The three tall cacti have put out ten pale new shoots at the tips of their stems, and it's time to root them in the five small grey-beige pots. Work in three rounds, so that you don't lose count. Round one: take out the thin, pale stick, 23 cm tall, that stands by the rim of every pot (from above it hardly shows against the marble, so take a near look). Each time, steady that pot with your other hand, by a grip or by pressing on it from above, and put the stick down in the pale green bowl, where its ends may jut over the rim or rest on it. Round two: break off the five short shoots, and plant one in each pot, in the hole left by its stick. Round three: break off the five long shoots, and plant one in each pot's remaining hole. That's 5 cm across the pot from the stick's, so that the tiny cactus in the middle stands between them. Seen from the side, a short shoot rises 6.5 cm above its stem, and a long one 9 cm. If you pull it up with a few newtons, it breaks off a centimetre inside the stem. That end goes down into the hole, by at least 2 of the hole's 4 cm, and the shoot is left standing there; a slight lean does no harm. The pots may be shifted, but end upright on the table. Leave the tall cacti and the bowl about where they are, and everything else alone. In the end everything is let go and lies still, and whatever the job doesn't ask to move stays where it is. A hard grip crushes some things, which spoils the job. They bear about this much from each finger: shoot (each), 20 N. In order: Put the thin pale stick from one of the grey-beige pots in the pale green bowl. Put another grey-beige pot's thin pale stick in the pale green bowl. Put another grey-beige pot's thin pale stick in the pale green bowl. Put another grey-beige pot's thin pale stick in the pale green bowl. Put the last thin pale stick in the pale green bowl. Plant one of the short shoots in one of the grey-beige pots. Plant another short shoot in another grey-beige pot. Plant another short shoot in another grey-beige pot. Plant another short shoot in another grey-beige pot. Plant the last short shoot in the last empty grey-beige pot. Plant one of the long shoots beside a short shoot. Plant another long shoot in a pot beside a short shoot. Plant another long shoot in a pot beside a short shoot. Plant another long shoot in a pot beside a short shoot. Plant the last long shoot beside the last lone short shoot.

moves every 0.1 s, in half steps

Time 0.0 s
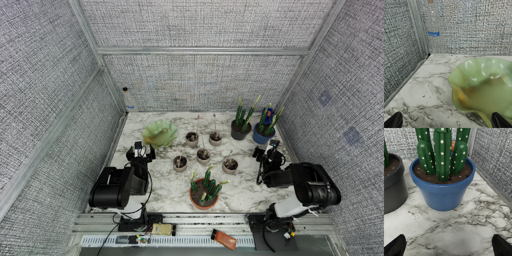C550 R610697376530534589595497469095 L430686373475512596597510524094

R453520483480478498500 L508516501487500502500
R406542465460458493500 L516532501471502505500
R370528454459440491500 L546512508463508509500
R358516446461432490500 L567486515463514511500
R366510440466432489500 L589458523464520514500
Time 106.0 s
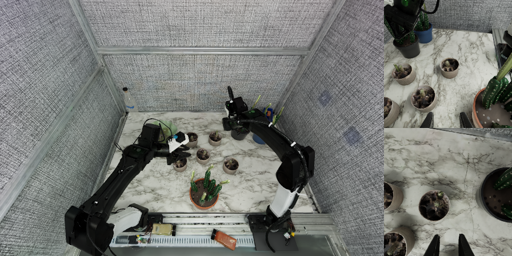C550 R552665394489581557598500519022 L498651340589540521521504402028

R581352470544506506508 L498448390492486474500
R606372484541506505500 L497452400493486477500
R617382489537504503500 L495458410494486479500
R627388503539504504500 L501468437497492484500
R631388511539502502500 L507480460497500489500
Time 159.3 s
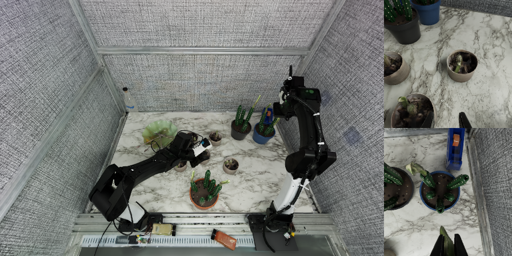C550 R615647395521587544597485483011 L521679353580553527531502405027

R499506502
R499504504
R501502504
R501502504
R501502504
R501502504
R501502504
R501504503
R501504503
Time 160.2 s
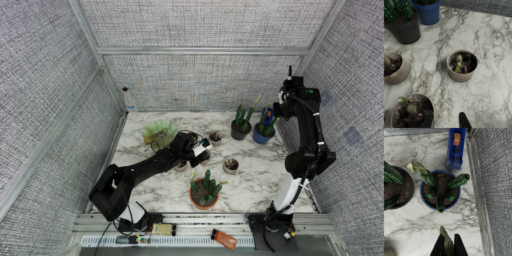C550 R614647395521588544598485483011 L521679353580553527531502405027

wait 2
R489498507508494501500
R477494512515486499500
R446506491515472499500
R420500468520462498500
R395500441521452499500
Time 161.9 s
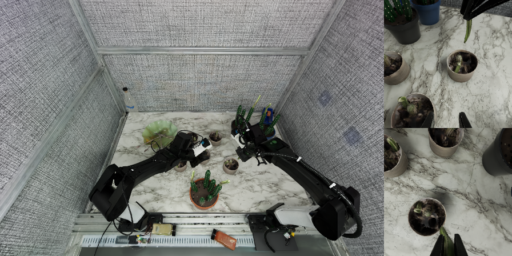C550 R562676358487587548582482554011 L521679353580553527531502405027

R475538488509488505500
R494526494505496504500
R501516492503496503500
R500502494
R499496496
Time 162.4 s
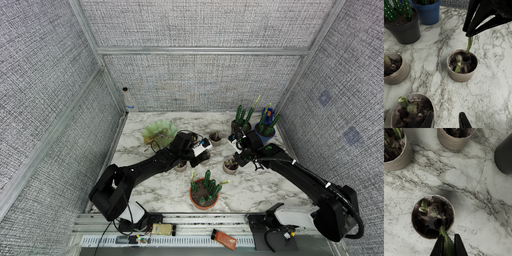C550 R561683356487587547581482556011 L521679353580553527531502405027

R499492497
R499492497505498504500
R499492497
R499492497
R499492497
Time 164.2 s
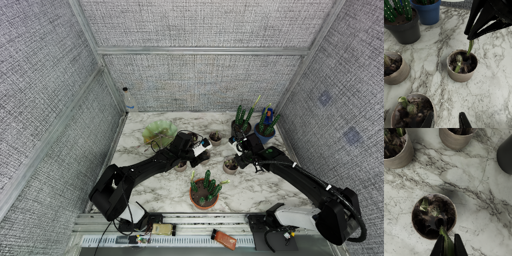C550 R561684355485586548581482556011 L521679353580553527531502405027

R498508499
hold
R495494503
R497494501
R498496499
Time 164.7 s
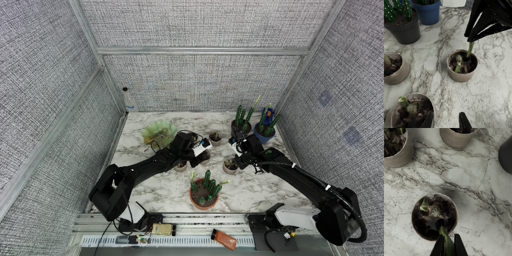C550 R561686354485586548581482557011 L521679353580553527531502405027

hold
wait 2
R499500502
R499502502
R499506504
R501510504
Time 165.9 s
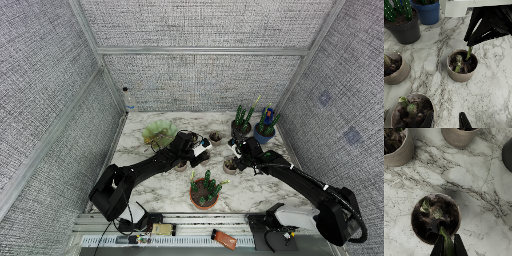C550 R561689354484586549580482557011 L521679353580553527531502405027

R498520508
R498522508
R498526508
R498526506496500499500
R501524503
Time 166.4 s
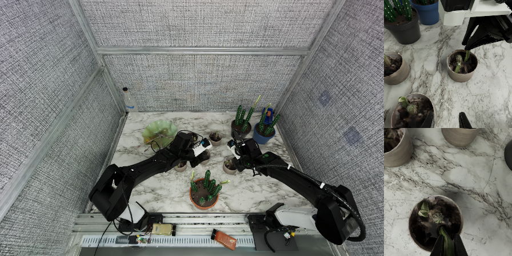C550 R560692355484585550581482557011 L521679353580553527531502405027

R501516503
R502514501
R502510501
R502512501
R504512501
R504512501
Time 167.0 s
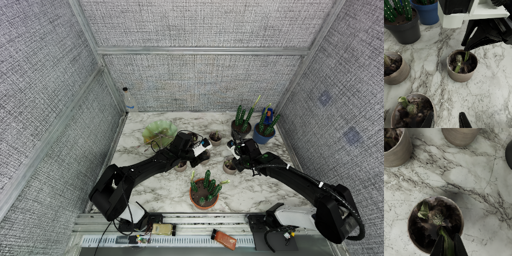C550 R560693355484585550581482557011 L521679353580553527531502405027

R502510501
R501506498
hold
hold
hold
R503498497499500497511 L477502486494500511500
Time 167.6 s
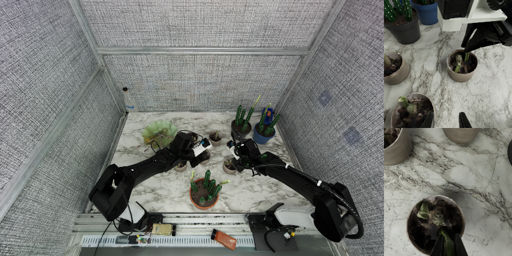C550 R560694355484586549580482557012 L521680353580553527531502405027

R504494495497500497511 L452502472488498519500
R505482491495500496508 L413486457483492528500
R509468486493500496500 L384462450481488534500
R507442490 L370442439485484533500
R508422494499502497500 L370438428485482533500
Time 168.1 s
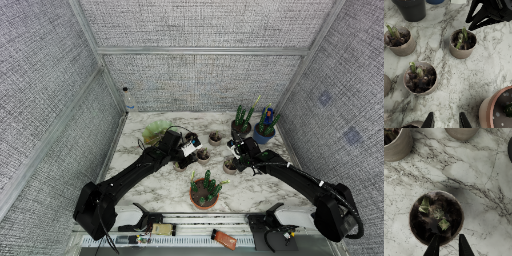C550 R561691354486588546580483557021 L504673347570566529539499408027

R508400520509508505500 L381448407482480530500
R511388545516514509500 L390452397481476525500
R518374581527524515500 L414452395488472517500
R524364609534532519500 L430448398495466509500
R531368619536538520500 L464442398501470496500
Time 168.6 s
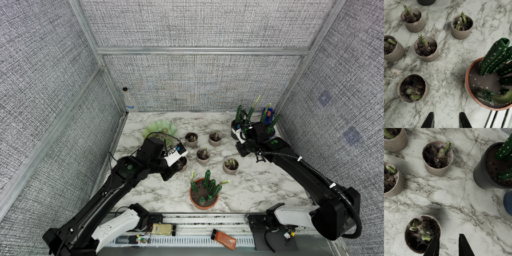C550 R563669367485579560587482545021 L488659328560571537551502414027

R537370621539540523500 L487436403508474488500
R552374611543544524507 L506450422506490487500
R567376604546546526507 L515460442504502489500
R584392592546546526500 L508478482502496494500
R590406586546542527500 L501488498501494498500
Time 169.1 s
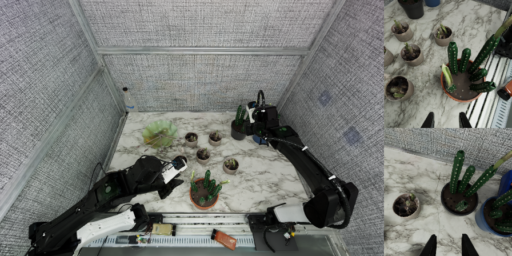C550 R575651387495561579598488516027 L490651312567564537548502412027

R604420580545534525500 L496488505501492498500
R611428580543528522500 L496488505501494498500
R618442572537522516500 L499488504
R616458565531516514500 L499488504
R589472543520512509500 L499490504
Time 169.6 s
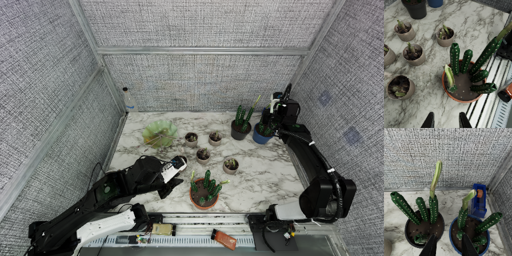C550 R601644399509546588600497492027 L490650312566564539550501413027

R563478527515510505500 L499496502
R525476514511504504500
R503472509510500501500
R499476508508498502500
R498478508508498502500
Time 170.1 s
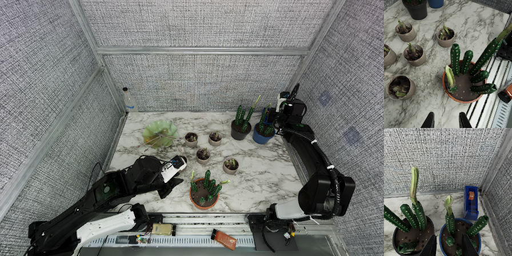C550 R607644401511544589599498488027 L490650312566564539550501414027

R498478508508498501500
R498478508508500501500
R499480508506500500500
R500482506
R501486504
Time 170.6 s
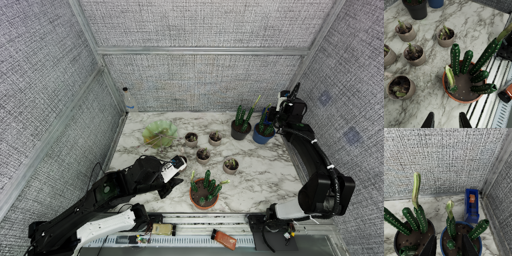C550 R607642402510542590599499489027 L490650312566564539550501414027

R499492502
hold
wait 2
R498520493486500504500 L502504494494502504500
R495542488470498507500 L504512489489506509500
R497556491450498511500 L509520490475508517500
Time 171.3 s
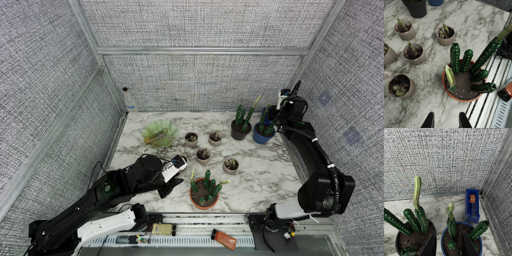C550 R607642402510545589599500489027 L490650312565566537550501413027

R496570492432498516500 L513528492465508524500
R499564508432498516500 L521528499457508528500
R502560513434498515500 L527528500454510531500
R504554520450500511500 L530524505462508526500
R505544525466500508500 L531520508469508519500
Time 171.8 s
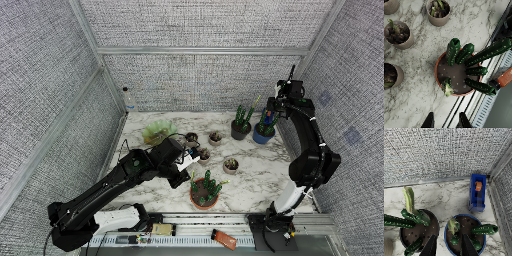C550 R607643412505566575599504490027 L496654316552583520550489414027

R504542520477500505500 L530520510479506512500
R505532523486500504500 L530510512488504505500
R506528514489500503500 L528510511496504501500
R504526508491500501500 L524512510
R503524497491500501500 L519508506498504499500
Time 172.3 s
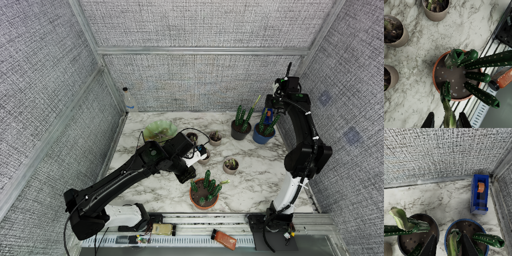C550 R608646419504569572599505490027 L502658320546588512550486415027

R502522492491500501500 L516506503
R502522492491500501500 L510504501
R502522492491500501500 L509500499
R501522492491500501500 L507498498
R502522492491500501500 L507500498
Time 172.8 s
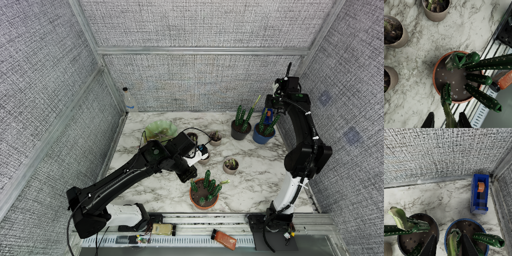C550 R608647418504570571599505490027 L503659320546588512551485415027

R502520492491500501500 L507500498
R502518494493500502500 L505500497
R499512496 L505500497
R499502497 L503500497
hold
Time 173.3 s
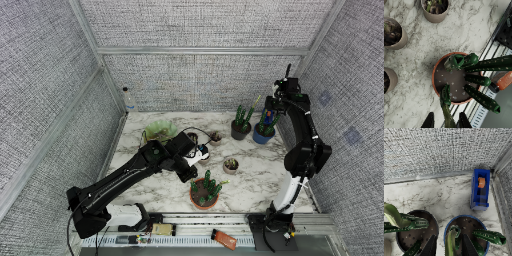C550 R608649418504572569599505489027 L504658320547588512550485415027

hold
hold
hold
R500498500501500498481 L500502500500500500482
R500498500501500498481 L500502500500500500482
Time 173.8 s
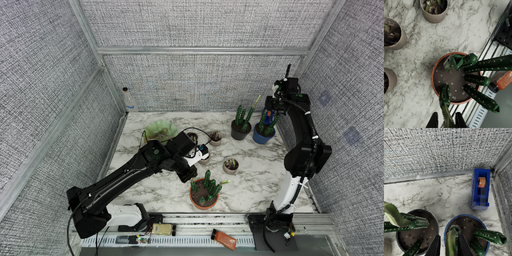C550 R608649418504572569599505489015 L504658320547588511550484415015

R500498500501500498490 L500502500500500500490
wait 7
R499498496498500499500 L496500499499500502500
R498498493 L495498496
R499490489496500501500 L493488496499500504500
R500484487493500502500 L489480494496500505500
R500472485494500500500 L489468494
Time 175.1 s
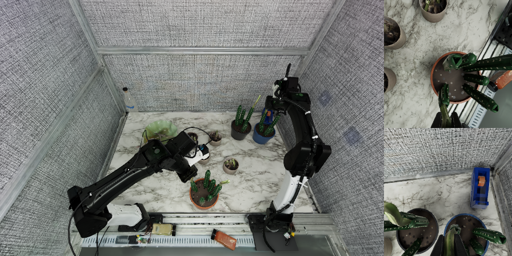C550 R608649417504573568599505489011 L504658320546588510549484414011

R498462487 L489458494
R497460482498500499500 L484456491
R497468484497500501500 L478460489
R497484476496500501500 L468470483
R497490470 L461474479
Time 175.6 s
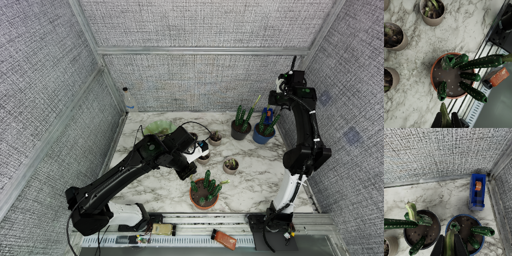C550 R608639415504571570599505489011 L503650319547588511549484414011

R497496470496500501500 L464476480499500504500
R495488469 L469476484500498500500
R496482473 L476478490
R496474480 L481482494
R497476482 L485486495
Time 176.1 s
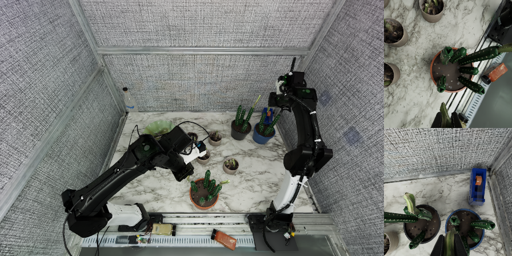C550 R608640413504573568599505489011 L500649317546588510548485414011

R498480487 L487488496
R498482487 L487488496
R497484489 L489488496
R499488491 L492492498
R499494496 L497496497
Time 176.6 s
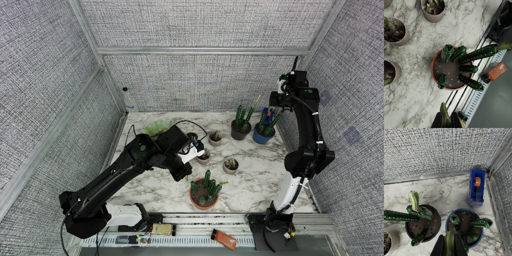C550 R608637411504572569599505489011 L499647317547588511549485414011

L498502499
R500506500
R501506503
R501504503
R501504503
R499504502
R499504502
R499504502
R501504503
R501504503
R477498505506492502500 L510504520503504497500
R451490507512486502500 L519508540506506496500
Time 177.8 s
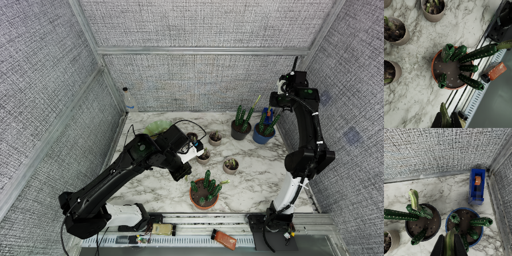C550 R607639411504573568599505489011 L498647318547588511549484414011

R408498498513474504500 L519520584509502497500
R365488488517460507500 L521532616511500497500
R339490479518452510500 L518544647510494501500
R332496479518448510500 L515548661510494501500
R339514484515452511500 L512550664508492501500
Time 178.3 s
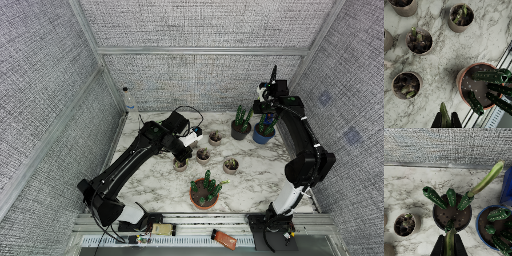C550 R582646406485573566599509513011 L499655342544589516556487418011

R346528490515456511500 L512544666511492499500
R354542497515462511500 L510538663511490499500
R359548501515468511500 L511540661510490501500
R361560501515474511500 L506546656505490504500
R363570502513478511500 L502554650502488507500
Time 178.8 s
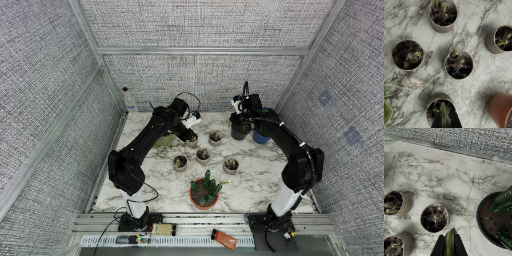C550 R554664401467573560593512536011 L499666374540589521564490423011

R378574500511482512500 L500558649500488506500
R394570502510486509500 L498558651502486507500
R436564509508492509500 L502556644507488504500
R467556510506498506500 L506554632510490503500
R491538508503500503500 L505548583508494502500
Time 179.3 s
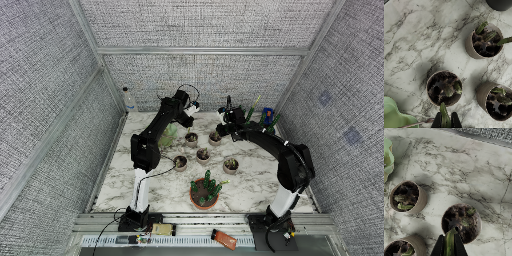C550 R539679398460572557589514544011 L500676403537588528570493429011

R494522504501500503500 L502538545508496501500
R496510507 L498532508501498503500
R496508507 L495528496499498504500
R496506505 L496504499
R496506505 L497494501
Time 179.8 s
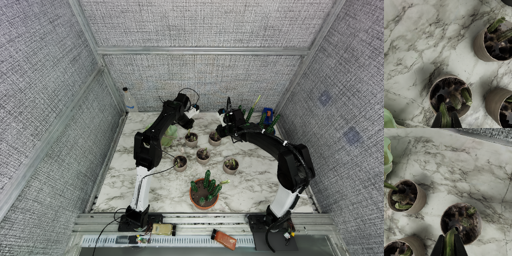C550 R539680398460572557589514544011 L500683405536590526570492429011

R496506505 L499486504
R496506505 L499486502
R496506505 L497486501
R497508503 L497486501
R497508501 L498486499
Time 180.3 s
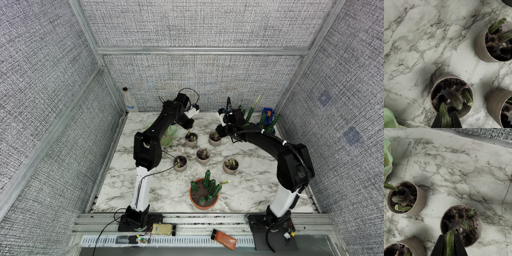C550 R538680398460571558589515544011 L499683405536589527570493429011

R498506499 L500488500
L500494500
hold
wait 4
L502502501
R499502497502500501500 L501504503501500498500
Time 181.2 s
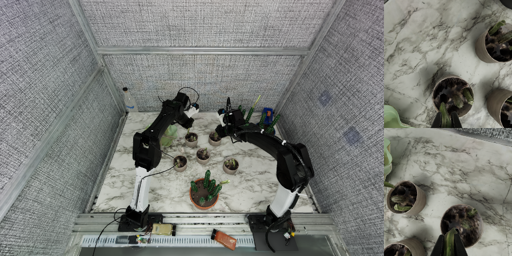C550 R538681398459571557589515544011 L499682405535589529571495429011

R499508496 L501510503
R500514494 L500514500
R499510496500502500500 L501514498
R501504498 L501510498
L501502498
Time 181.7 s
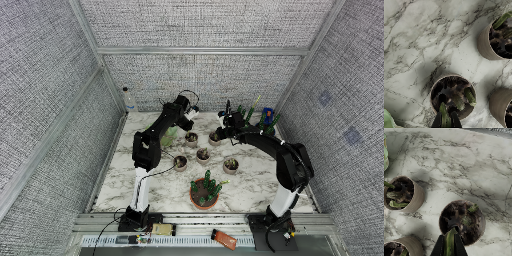C550 R539685397460572557589516543011 L499686404535590527571494430011

L503498499503502499500
R497494501 L502494501
R497492501 L503492503
R499494502 L503492503
R500494500 L503492503
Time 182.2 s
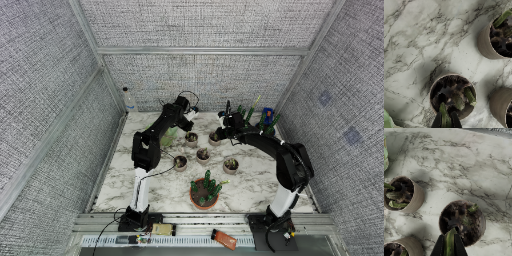C550 R539685397460572557589516543011 L498687404535590527571494430011

R500494500 L503492503
R500494500 L503492503
R500494500 L503492503
R500494500 L501492503
R500494500 L503492503
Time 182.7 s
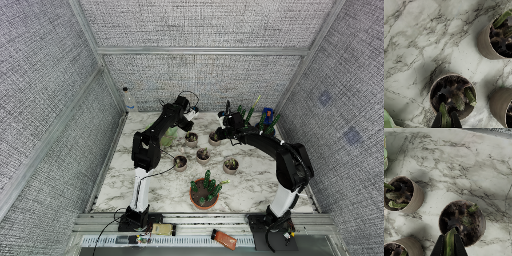C550 R539685397460572557589515543011 L498687404535590527571494430011

R500494500 L501494503
R500496500 L502496501
R500494500
R500496500
R500496500 L502502501
R499496502 L502502501501500498500
R499502502502500501500 L501506503
R499506502 L501510503
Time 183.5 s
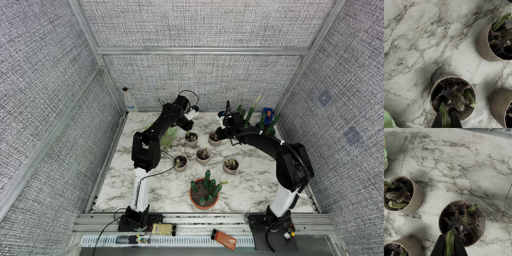C550 R539685397460572557589515543011 L499686405536589529570494429011

R499512502504500501500 L500518500
R500520500 L499524497500500500500
R500526500 L497530495
R499526502 L497528495
R499528504 L500524500
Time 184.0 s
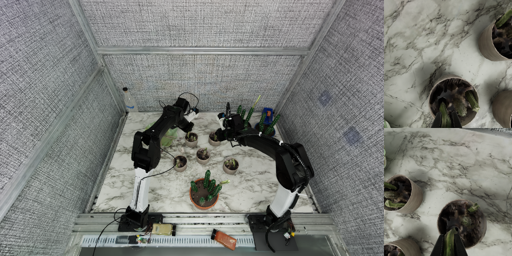C550 R539687397460571558589515543011 L499689405536589528570494429011

R499536504 L502522501
R499536502498500499500 L501522503
R499538502494500498500 L502526501
R500536500494500498500 L500524500
R500536500494500498500 L501524498496498501500
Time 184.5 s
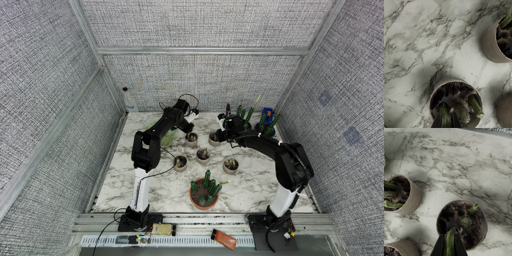C550 R539688397459570559589515543011 L499692405536588530570495429011

R500534500494500498500 L499520497
R500534500494500498500 L499520496
R501534498492500498500 L499520496
R501534498492500498500 L499520496
R501532498494500498500 L497520495
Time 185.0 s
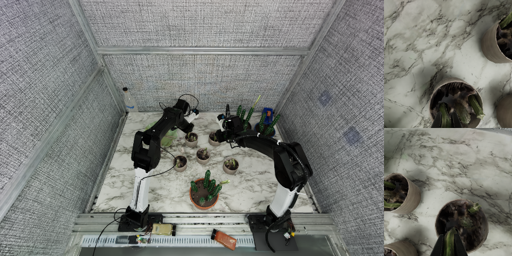C550 R539691397460571558589515543011 L499692405536588530570495429011

R501520498 L497520497
R500508500 L497520497
L499518496
R499494502 L499518496
R499496502 L499518497
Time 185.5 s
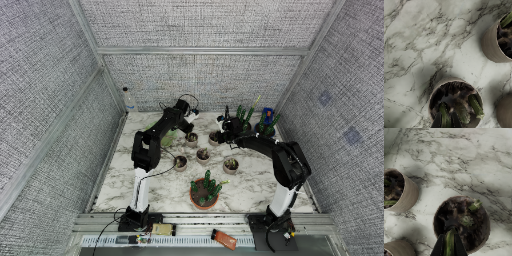C550 R539693397460571558589515543011 L499693405536588529571494429011

L498514499
L500512500
L500512500
L500510500
L498506499
